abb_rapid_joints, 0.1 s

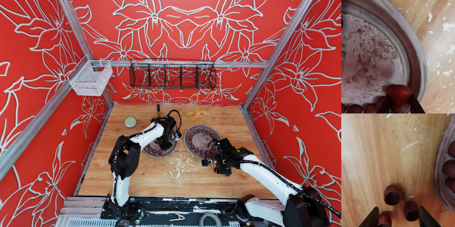R joints 23 71 44 -51 0 -66, 207 -212 66, 17 8 -98, 98 -3 17, 48. L joints -30 115 90 -63 1 31, 327 96 62, 2 -5 -100, -88 -47 0, 27. Camera -92 60 861, 66 0 -75, 1 -100 1
T_ROB_R: MoveAbsJ [23.2,71.1,44.1,-51.1,-0.1,-65.6], vmax, fine, tool0;
T_ROB_R: g_MoveTo 47.5;
T_ROB_L: MoveAbsJ [-30.5,115.2,90.3,-63.0,1.5,30.6], vmax, fine, tool0;
T_ROB_L: g_MoveTo 27.1;

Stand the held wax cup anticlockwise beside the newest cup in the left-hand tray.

T_ROB_R: MoveAbsJ [24.1,72.5,43.8,-51.5,1.1,-66.3], vmax, fine, tool0;
T_ROB_R: g_MoveTo 47.3;
T_ROB_L: MoveAbsJ [-31.0,113.2,88.8,-60.9,-0.6,29.6], vmax, fine, tool0;
T_ROB_L: g_MoveTo 23.5;
